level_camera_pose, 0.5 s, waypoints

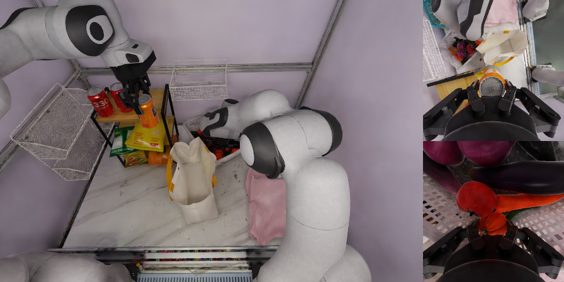R 10 838 586, -21 96 -19, 97 18 -17, 64. L -234 408 497, 11 99 -3, -19 -1 -98, 63. Camera 881, -2 77 63, 100 2 0
R503710396479596481597518483064 L442602374511599497481499402063

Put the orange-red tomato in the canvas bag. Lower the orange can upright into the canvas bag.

R504707396479596481597518483024 L471624341512599497471500404024
